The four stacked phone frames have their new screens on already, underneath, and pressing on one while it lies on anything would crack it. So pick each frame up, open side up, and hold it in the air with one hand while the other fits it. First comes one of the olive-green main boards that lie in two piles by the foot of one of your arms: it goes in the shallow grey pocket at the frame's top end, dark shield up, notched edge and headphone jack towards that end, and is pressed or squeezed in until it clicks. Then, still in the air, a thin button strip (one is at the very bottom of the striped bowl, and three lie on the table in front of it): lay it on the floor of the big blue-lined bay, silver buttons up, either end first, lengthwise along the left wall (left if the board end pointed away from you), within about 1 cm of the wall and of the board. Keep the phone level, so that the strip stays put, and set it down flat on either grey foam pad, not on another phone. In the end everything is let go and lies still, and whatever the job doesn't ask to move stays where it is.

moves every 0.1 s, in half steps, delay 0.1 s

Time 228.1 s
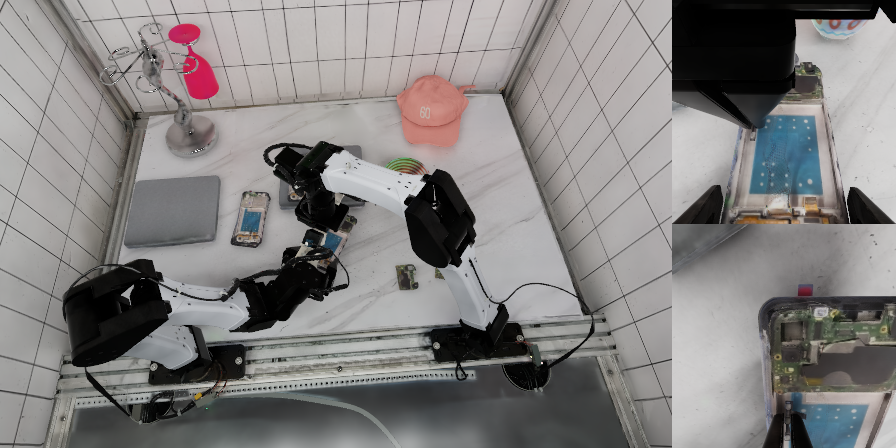C562 R491706354498600497590501456005 L491707341539551577590500455073

hold
hold
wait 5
R501490499
R501476499
R506448500503500503500
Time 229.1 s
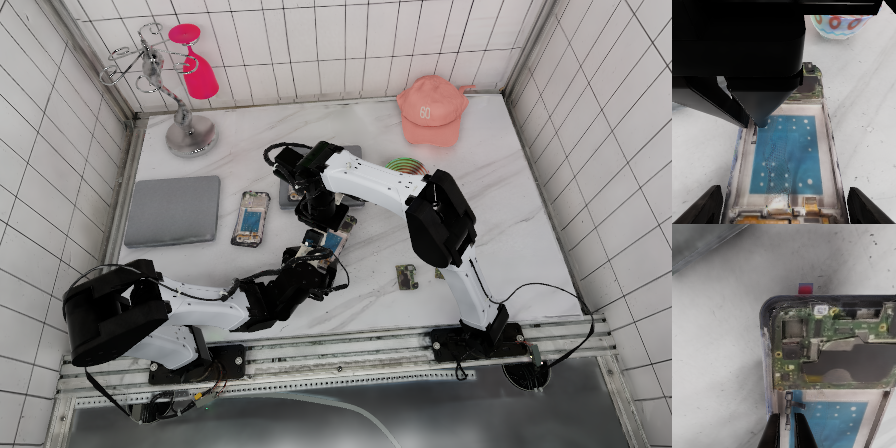C562 R491705354498600497590501456007 L491707341539551577590500455073

R510420501503500506500
R541432500503498506500 L496500504
R569456499501496501500 L489500509500498500490
R589486496500494497500 L486500512
R592514490497484494500 L479500516500498500490
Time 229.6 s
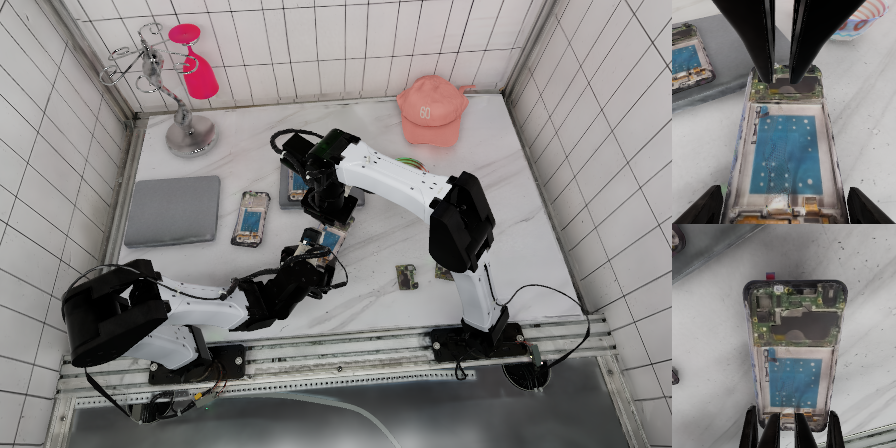C562 R497694353494600500590505456007 L489707342537550578590500457073

R582526483500474494500 L472500521
R576532478501468496500 L465498525500498500490
R572530479504462498500 L464496529501500499490
R572530482507460498500 L467494529503500497490
R570530484507460498500 L466496531501502499490
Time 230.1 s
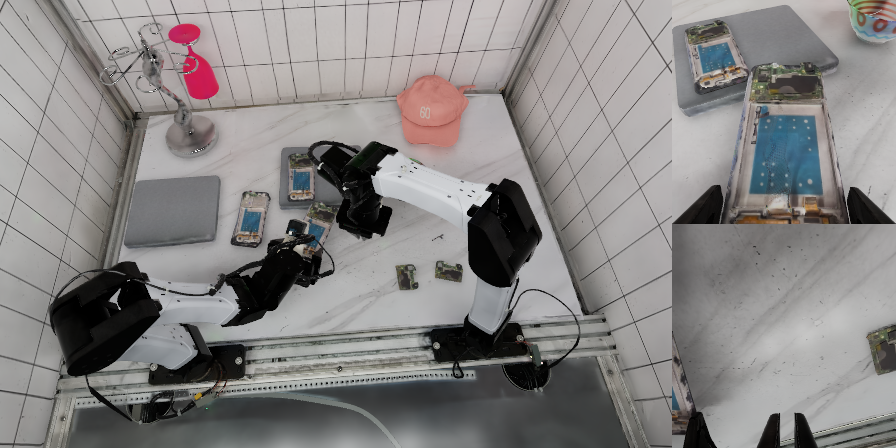C562 R515698345498600496595500468007 L480707347532551580593500463073

R551524493507466498500 L459494535503500497490
R531518502507474498500 L452490543503500497490
R514514511506482500500 L464490532
R514514511504486498500 L464490532503504497490
R519514506504488498500 L461490532504504496490
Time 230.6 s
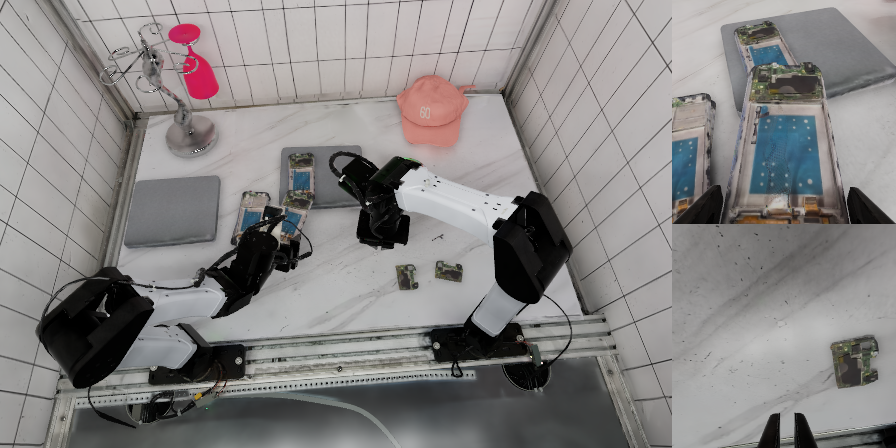C562 R523701341499600497599501483007 L467708356525552582596500471073

R517512505504490498500 L468492528504506496490
R519512504504490498500 L461490532506504497490
R519512506503490497500 L460488534506504497490
R519512506503490497500 L468486531506506497490
R520512505503490497500 L460488531506504497490
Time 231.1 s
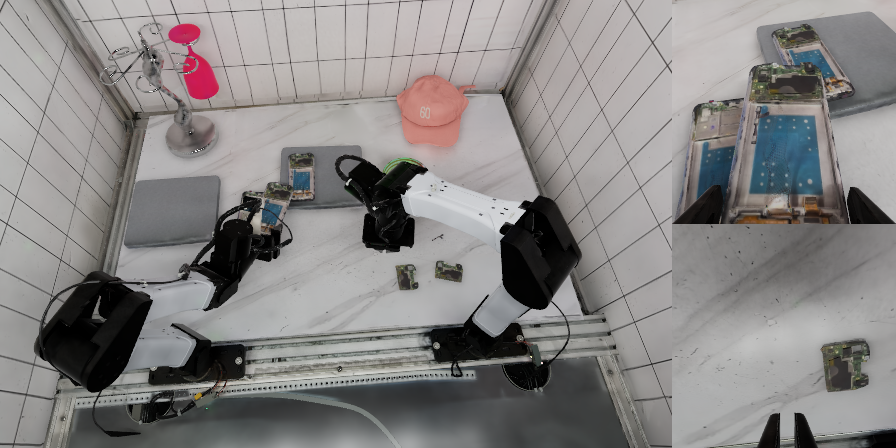C562 R526702340499600498599501488007 L453708363519552583598500478073

R521512504503490497500 L459488532506506497490
R519512504503490497500 L467488529506506497490
R519512504503490497500 L460488531506504497490
R519512504503490497500 L459490532506504497490
R519512504503492497500 L467488532506506497490
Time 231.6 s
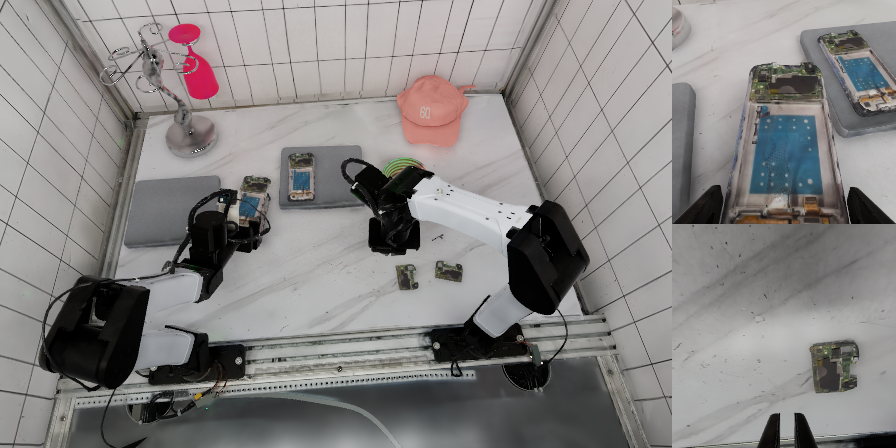C562 R529703338499600498600501493007 L440708367515552584599499483073

R520512505503492497500 L459484535507504498490
R520514505503490497500 L456478538510506498490
R517514505503492497500 L464478535510506498490
R517514505503492497500 L454480531510504498490
R517514505504492498500 L451480528508504500490
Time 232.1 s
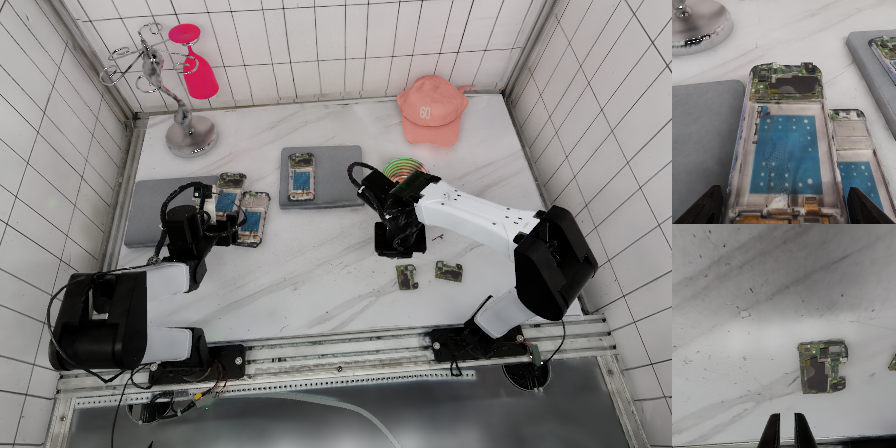C562 R532704337499600498600501497007 L427709370509553585600499490073

R516514507503492497500 L460480525508506500490
R516514507503492497500 L450480521508504500490
R514514505503490497500 L450484516507506498490
R514514505503492497500 L457488514507506498490
R516514504503492497500 L451488509506506500490
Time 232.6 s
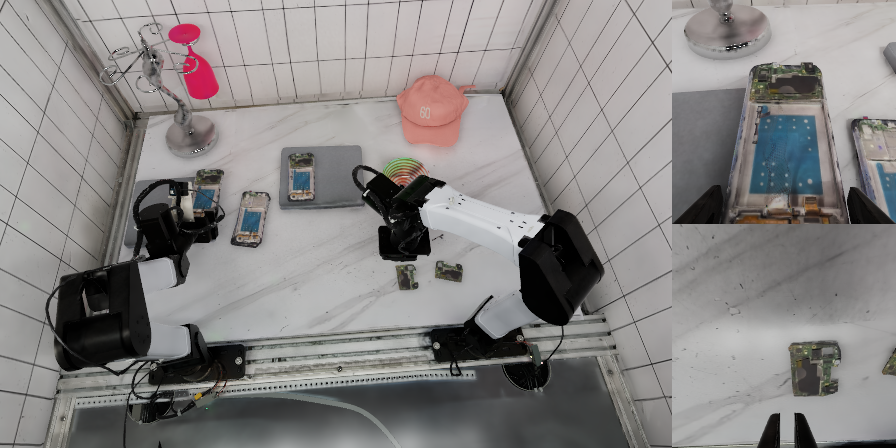C562 R535706336499600499600501501007 L412707371502551586600499498073

R517514505504492498500 L449490504506506500490
R517514505503492497500 L459488506506508500490
R517514505503492497500 L451490503504506498490
R514514505503492497500 L449492502504508498490
R514514505503492497500 L459492503503508497490
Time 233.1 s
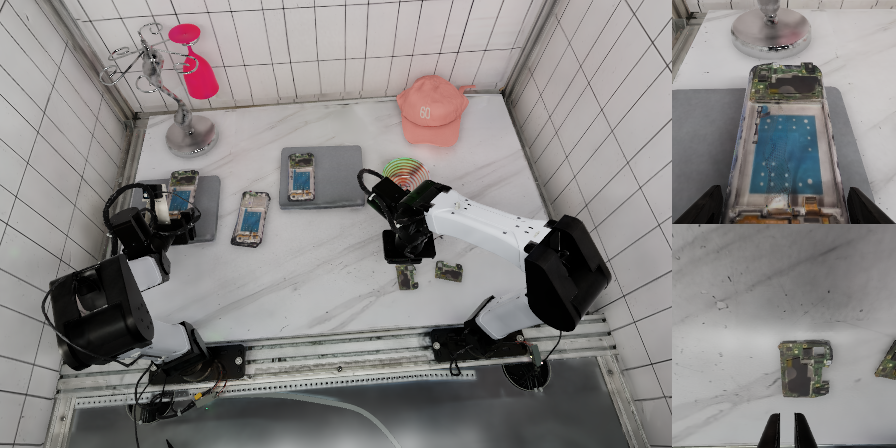C562 R537707335499600500600501504007 L398706369498550587600499503073

R514514505503492497500 L450494500504506498490
R514514505503492497500 L449494499504506498490
R513514507503494497500 L459496503503508497490
R510516507 L458506501504506498490
R509516508 L466516504504510498490
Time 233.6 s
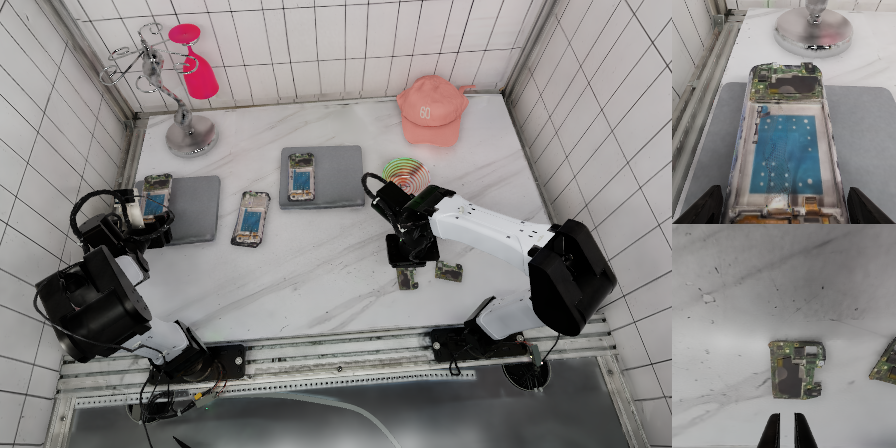C562 R539709334499600500600501507007 L386706366492550586600499509073

R507516510 L478518506504510498490
R507516510 L485516510506510500490
R506518508501496499500 L494508519510512504490
R506516508 L499502521510512504490
R506516508 L499502518510512504490
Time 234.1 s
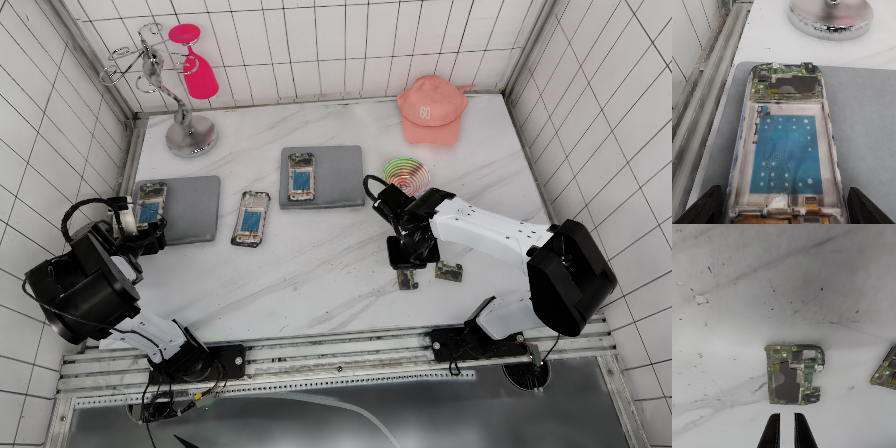C562 R539711334500600500600500507007 L381713365493553585599497510073

R506516508 L502502518510512504490
R507520507 L503506517510510501490
R507520507 L506510514508510500490
R506518508 L508508515507510501490
R504518507501496499500 L510508512507510501490
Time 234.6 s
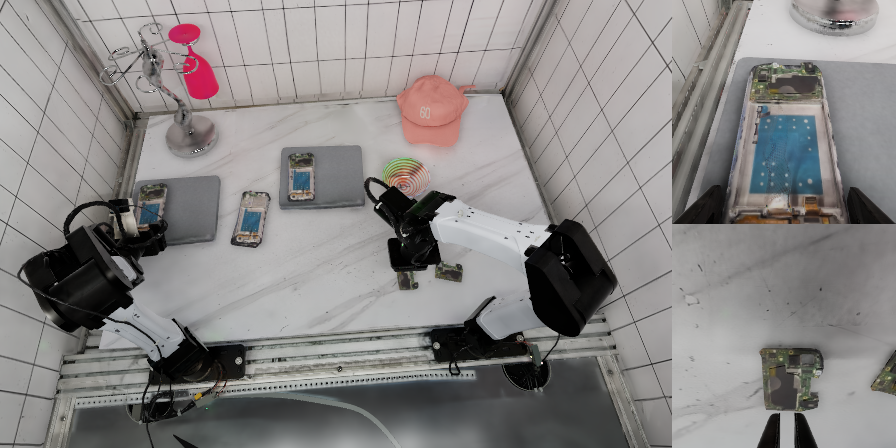C562 R540712334499600500600501508007 L380715366493551586600498510073

R506518505 L510512510507510501490
R506518505 L510514510506510500490
R504514507 L513512509506510500490
R503512508 L514506508506510500490
R504510507 L514502508504510498490
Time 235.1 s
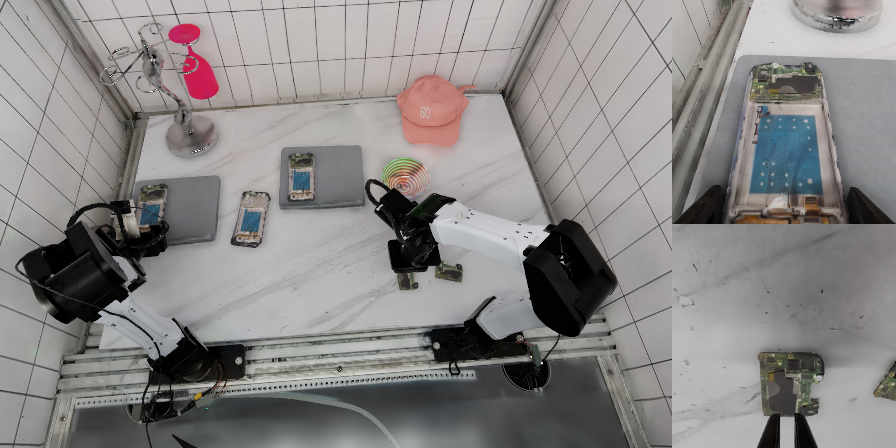C562 R540714333499600501600501508007 L379717366492550586600499510073

R504510507 L514502505504510498490
R504510507 L516504507503510497490
R506510505 L514504505503510497490
R506510505 L514504505503508497490
R506508503 L510500504504506498490
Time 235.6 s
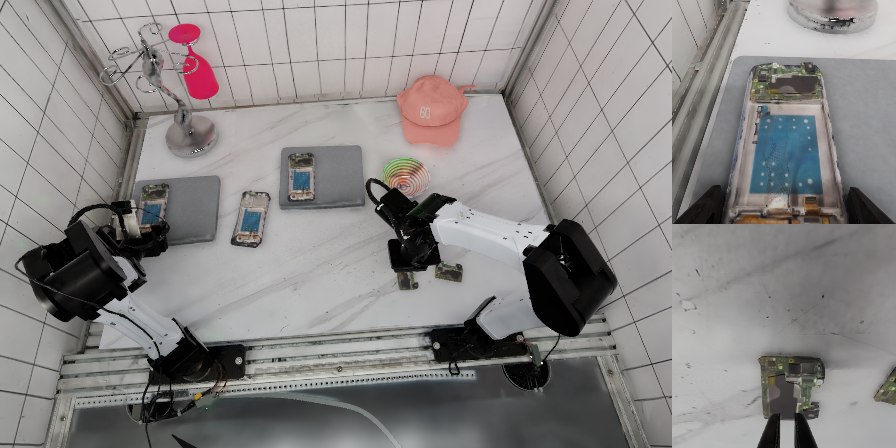C562 R540714334499600501600501509007 L380717366494549587600498508073

R504506501 L506500503
hold
hold
hold
hold
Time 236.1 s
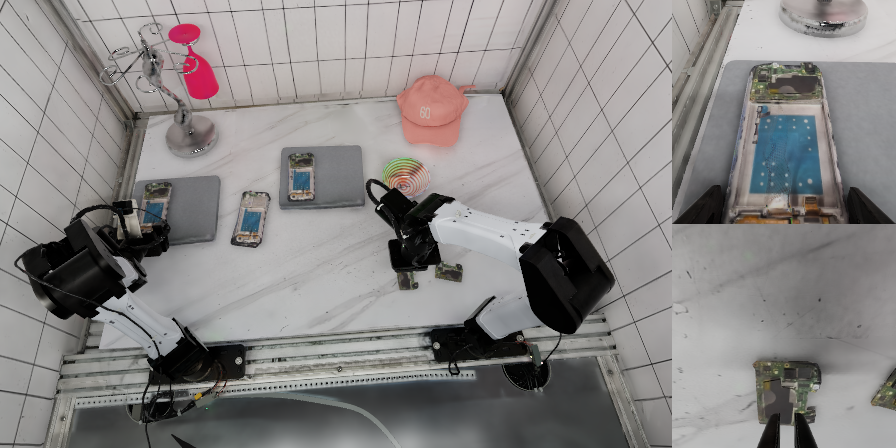C562 R541715334500600501600500510007 L381717367497548588600498505073

hold
R499500499500500500540 L500502500499500499521
R499500499500500500540 L500500500499500499521
R500500500500500500540 L500500500499500499519
R500500500500500500519
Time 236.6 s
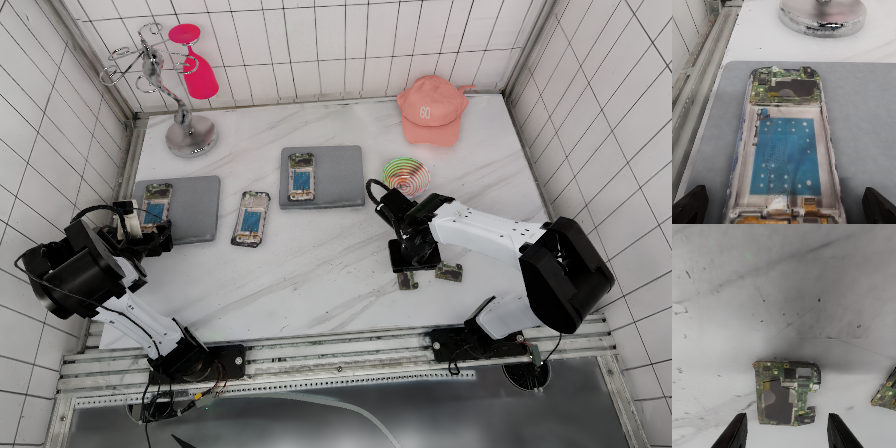C562 R541715334500600501600500510055 L381717367497548588600498505092

R500500500500500500510
hold
hold
hold
hold
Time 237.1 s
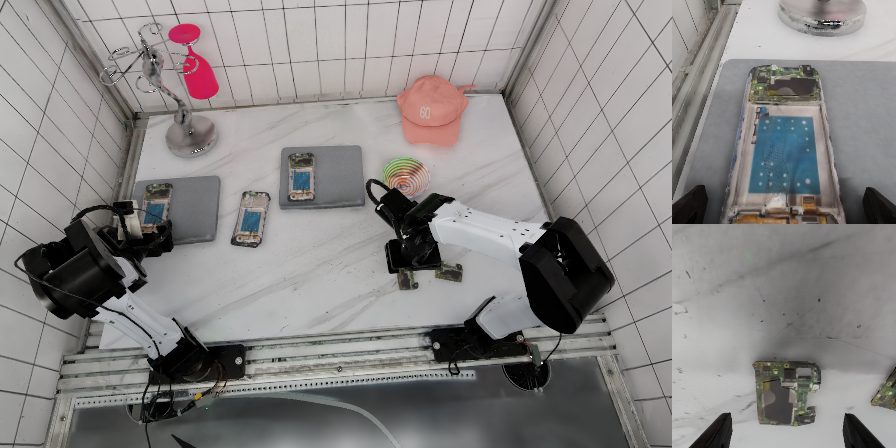C562 R541715334500600501600500510064 L381718367497548588600497505092

hold
L497486500
L497474500
L508448500
L520430499
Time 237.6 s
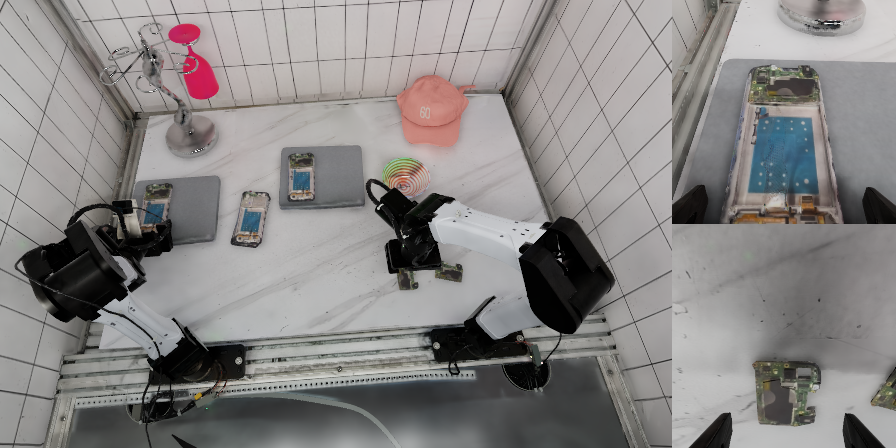C562 R541715334500600501600500510064 L382715367497548587600497505092

L547448497499500501500
L570478492496500499500
L589514484491500495500
L563528480490496493500
L556518484493494496500
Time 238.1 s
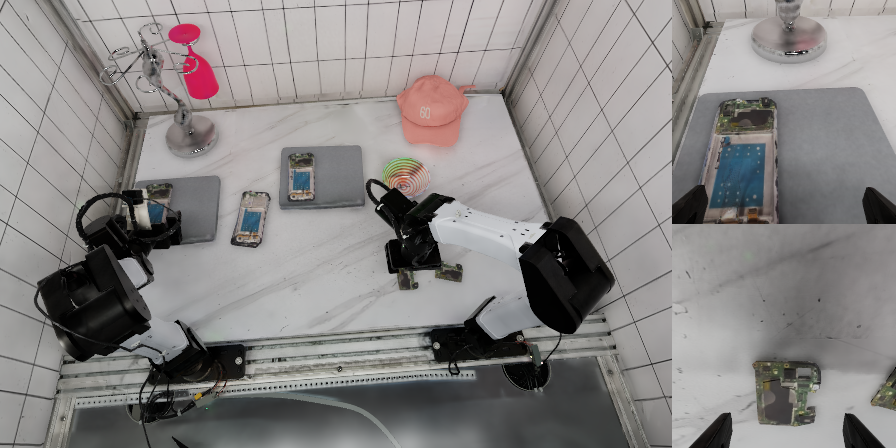C562 R541715334500600501600500510064 L396707367502548588600499499092

L556508490496492499500
L575506488497494500500
L553506490499494499500
R500506500 L546506489499490499500
R501510499 L552506488500490500500
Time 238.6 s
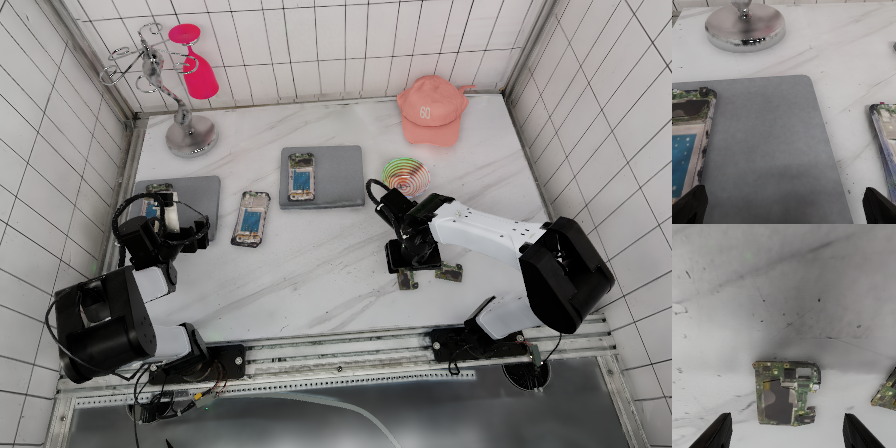C562 R541715334500600501600500510064 L409708365504550587600498497092

R501516499499502501500 L572504488500492500500
R500512500 L548500493501492501500
R499512501 L539500493501488501500
R496514502 L544502492500486500500
R497518500 L563504488500490500500
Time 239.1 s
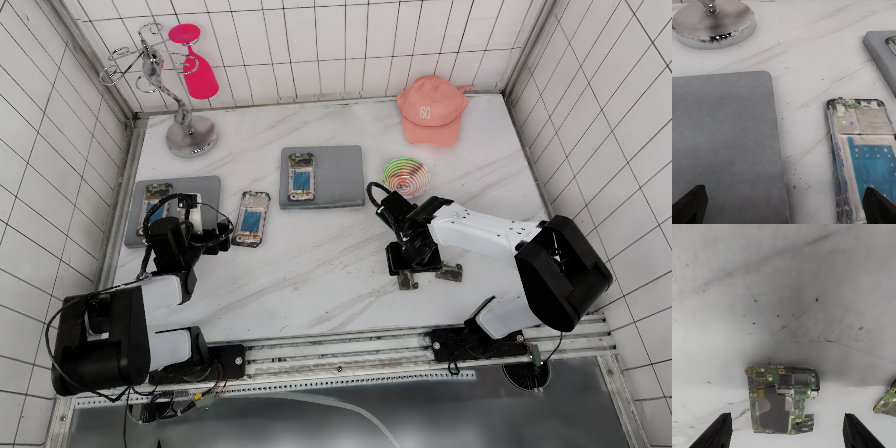C562 R541718334500600501600499509064 L423708364507550586600499493092

R496512502 L536504490500488500500
R494510503 L522508491500484500500
R494508503 L518510490500484500500
R496510502 L529512489500488500500
R497508500 L525512491500490500500
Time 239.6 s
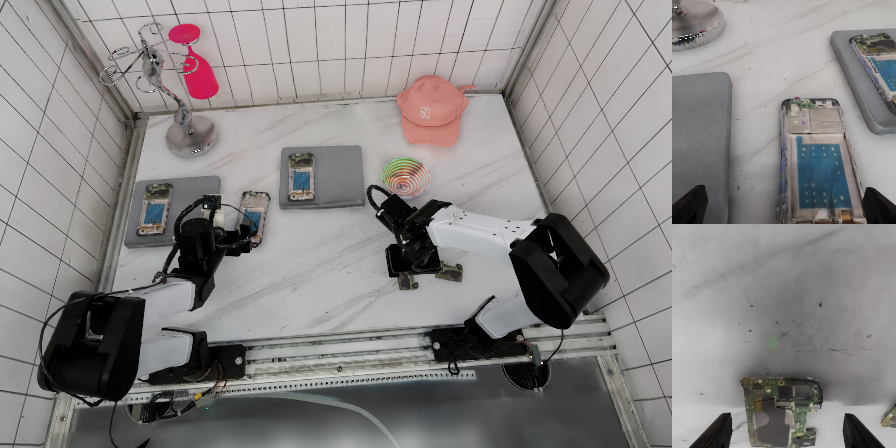C562 R542720334500600501600500509064 L436708364509550586600499491092

R496506502 L512510493500488500500
R496504502 L507506496501488501500
R496504502 L499502499501488501500
R497504500 L493508502501488501500
R497506500 L490512502503490500500
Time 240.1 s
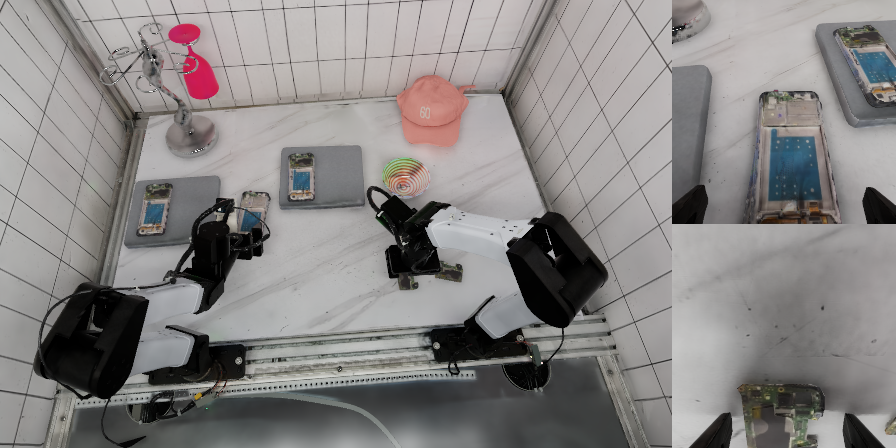C562 R541721334500600501600500509064 L441710362508551586600499491092

R497506500 L492518503503492500500
R497506500 L493516502504492498500
R497504500 L494514500504494498500
R497502500 L493506499506494500500
L494500500506494500500
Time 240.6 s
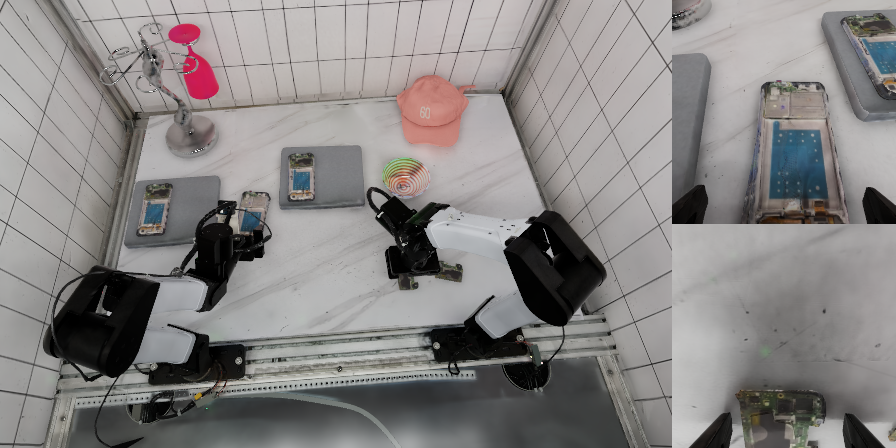C562 R542722334500600501600500509064 L441713362506553585600500493092

L493498499506494500500
L493500499503494500500
L491502497503494500500
L490504496503494500500
L493504496
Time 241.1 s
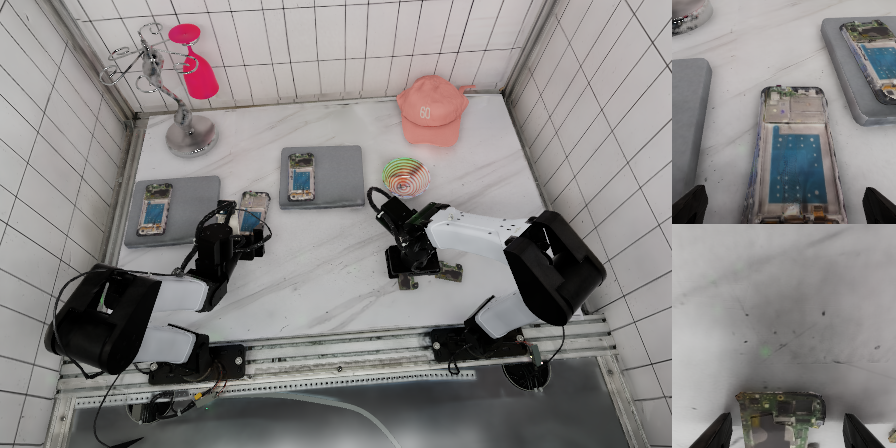C562 R541723334500600501600500509064 L441713363506551586600499493092

L494502497
hold
hold
hold
hold
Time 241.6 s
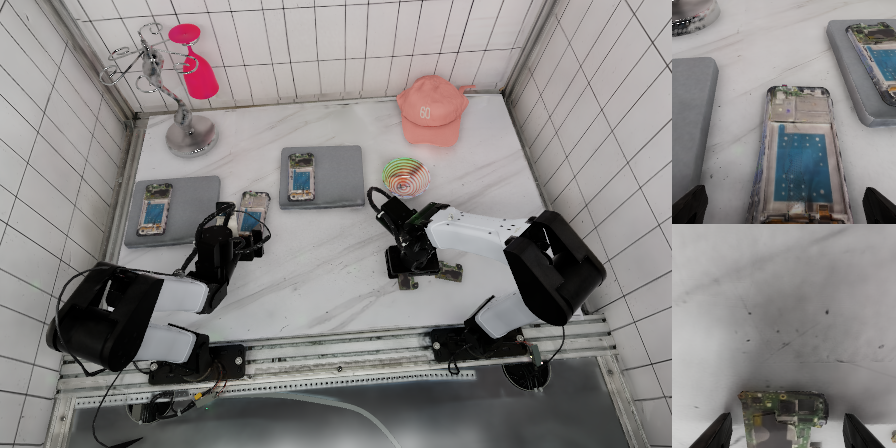C562 R541723334499600501600501509064 L440713363504550587600499495092

hold
L510510501
L518518501
L517518502499502501500
L510512504
L504504507
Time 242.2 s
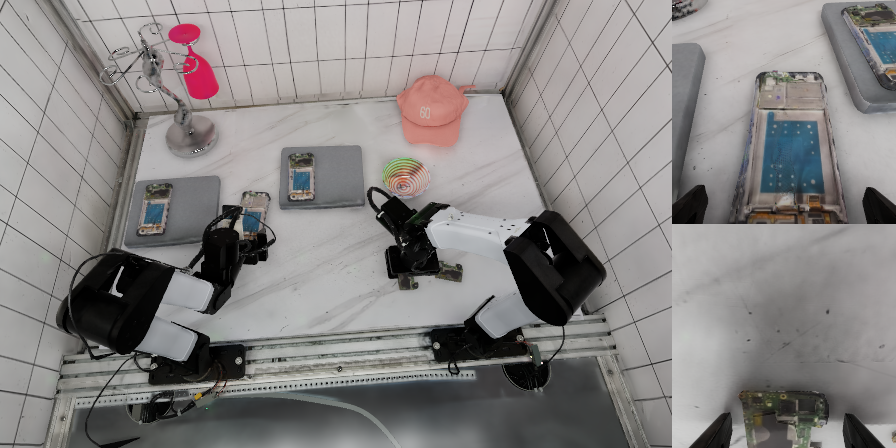C562 R541723334499600500600501509064 L442717362505552585600500494092

L506508505
L507512504
L506508505
L504506504
L503504506
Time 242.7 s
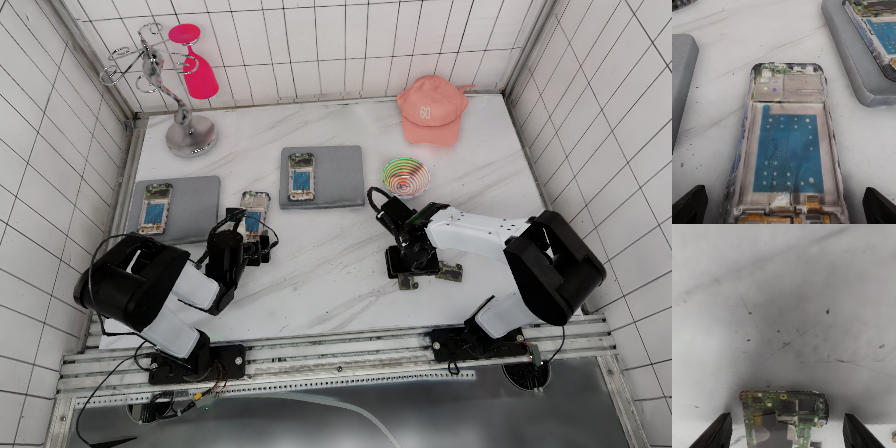C562 R541723334499600500600501509064 L443720362505552585600500494092

L502504504
L502500504
L502494504
L500496503
L501498501
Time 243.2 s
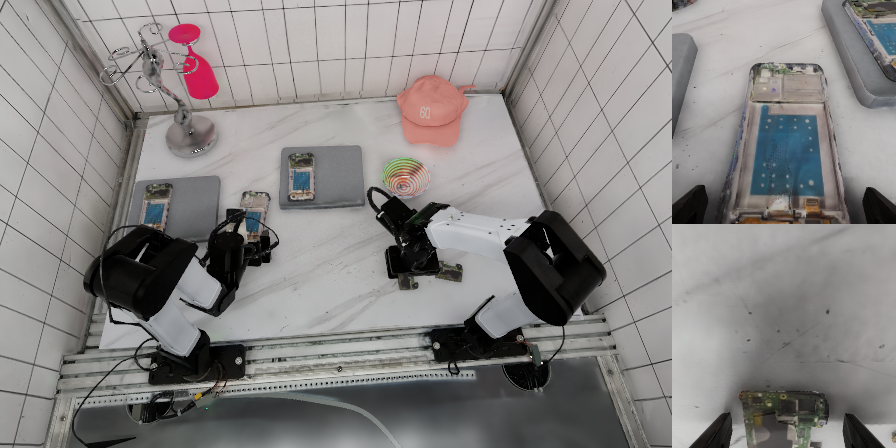C562 R541723334499600500600501509064 L443721363505551586600500494092

hold
hold
hold
R500500500500502500460 L500500500499500501460
R500500500499502501460 L500500500499500501460
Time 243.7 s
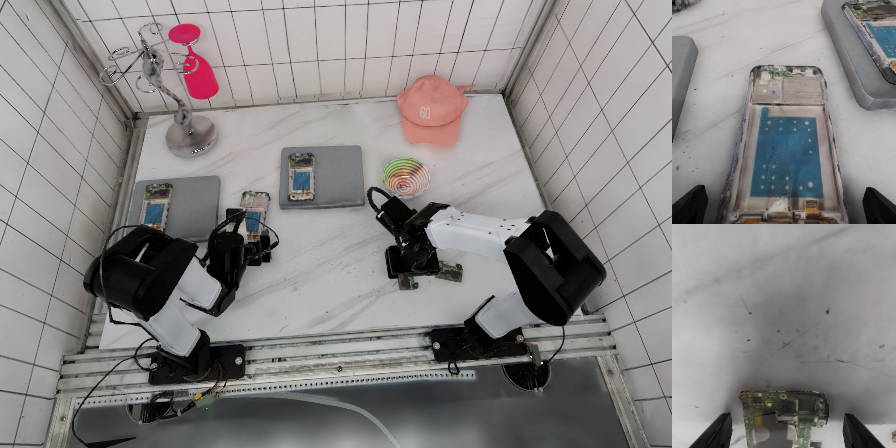C562 R541723334499600500600501509055 L443720363505550586600500495084

R500500500500502500460 L500500500499500501460
R500500500500500500460 L500502500499500501460
R499500499500500500460 L500502500499500501460
R499500499500500500460 L500500500500500500460
hold
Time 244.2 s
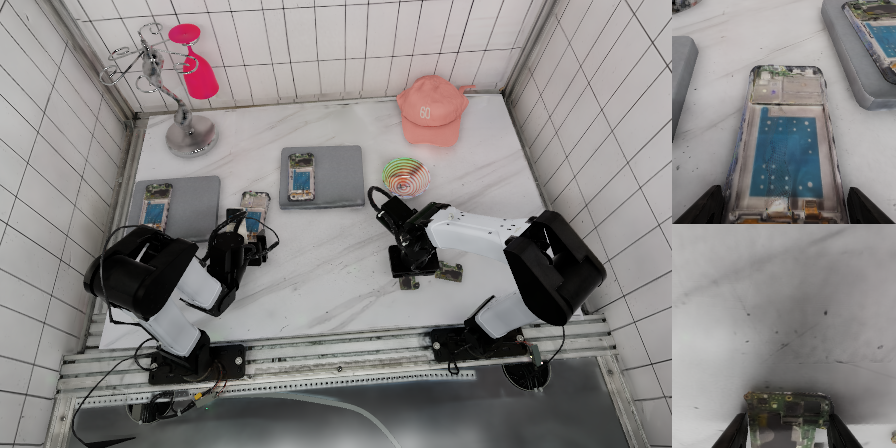C562 R541723334499600500600501508046 L443720363505550586600500495073

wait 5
R500488500 L500494500
R500476500 L500488500
R497450503 L500474500
R490422510501498501490 L501460501
R471404528503488503490 L518444501501508499490
R463402537501480501490 L533438500501516499490
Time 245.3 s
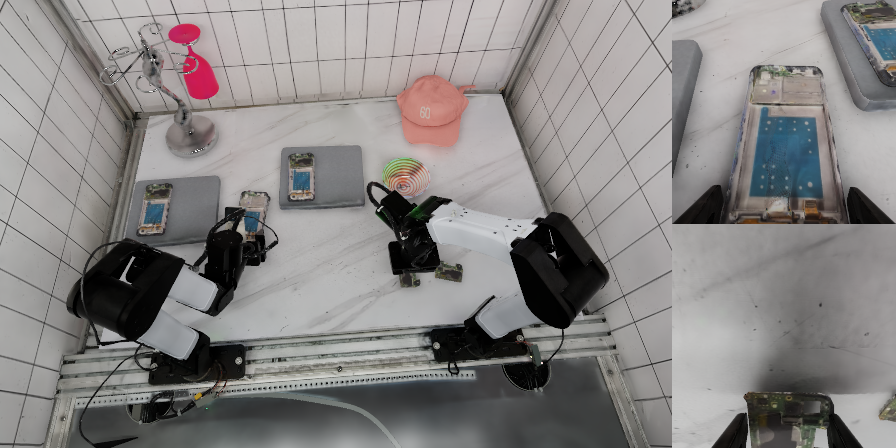C562 R539715336499600501600501508046 L443715362505550586600500494073

R453426541499472499490 L547454494500524500490
R450452541494464495490 L555474488496530502490
R454472534493464493490 L555490486494532503490
R450476538494460495490 L560488488499534501490
R445474544497458497490 L566478494504536498490
